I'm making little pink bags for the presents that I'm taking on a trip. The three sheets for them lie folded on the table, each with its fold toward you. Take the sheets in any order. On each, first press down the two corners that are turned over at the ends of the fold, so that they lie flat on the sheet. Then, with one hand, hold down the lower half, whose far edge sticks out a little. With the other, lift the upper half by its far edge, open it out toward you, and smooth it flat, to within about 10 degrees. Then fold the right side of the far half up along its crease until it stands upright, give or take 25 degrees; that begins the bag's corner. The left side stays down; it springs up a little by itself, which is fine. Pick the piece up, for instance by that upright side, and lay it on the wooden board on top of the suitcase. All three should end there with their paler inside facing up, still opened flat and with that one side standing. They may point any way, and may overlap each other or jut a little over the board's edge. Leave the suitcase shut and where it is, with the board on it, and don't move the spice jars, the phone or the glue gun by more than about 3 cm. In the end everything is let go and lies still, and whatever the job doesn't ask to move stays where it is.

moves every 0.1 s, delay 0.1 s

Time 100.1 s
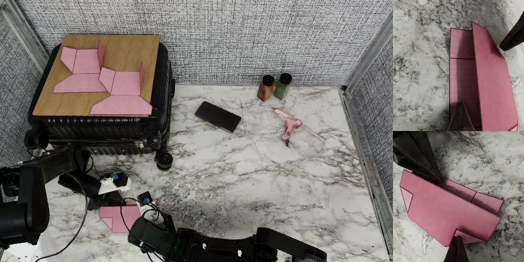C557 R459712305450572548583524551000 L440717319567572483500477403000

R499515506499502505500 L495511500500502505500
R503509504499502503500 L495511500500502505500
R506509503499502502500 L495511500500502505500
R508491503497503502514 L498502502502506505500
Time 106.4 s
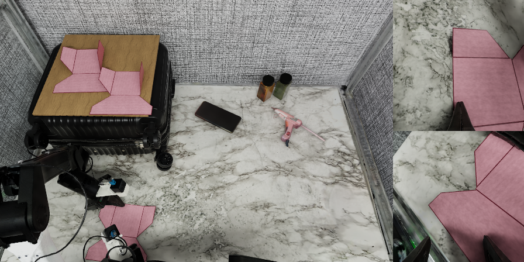C557 R438711280437570535574538556064 L439717318566572481486487402000

R503503508493522505500 L499488494496503506500
R503495510494525505500 L499484494497503505500
R503488514494528504500 L498484494497501504500
R502481517495530504500 L499485495497500503500
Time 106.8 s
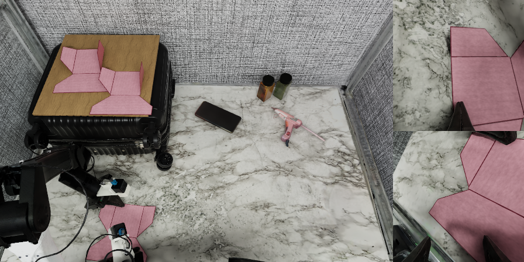C557 R438710280440569540579547539064 L439717318563574478484485402000

R514485523497527502492 L500485497
R528494528499525500492 L501485498
R539501532501523497492 L501485498
R542496534502521498500 L502485498
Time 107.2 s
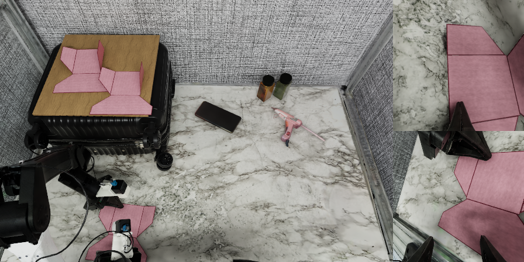C557 R440704283446568549583552520056 L438716317562575477483484403000

R551493547503526499489 L502486499
R562495557504530500491 L502491500
R560505562504533499489 L502496499
R553514563505534499494
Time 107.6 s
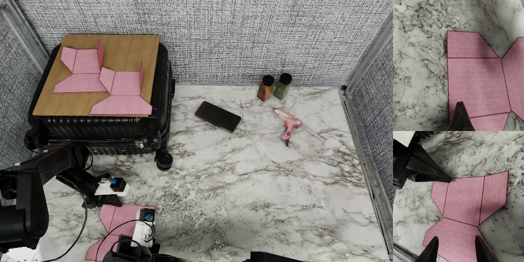C557 R454703295457568560585552502043 L438713317561575477484483403000

R534513544504525499500
R523513526504517497500
R516515512502510495500
R513516507502507494500
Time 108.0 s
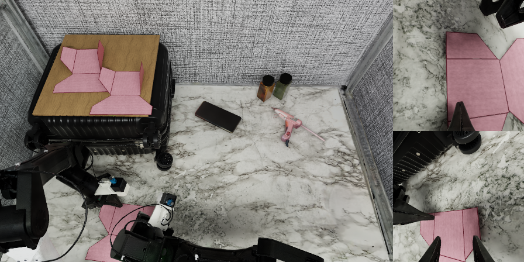C557 R461702307468565569582555486039 L438713317562575476484482403000

R511516507502506494500
R511515507502505494500
R509513505501504495500
R506506503501503497500
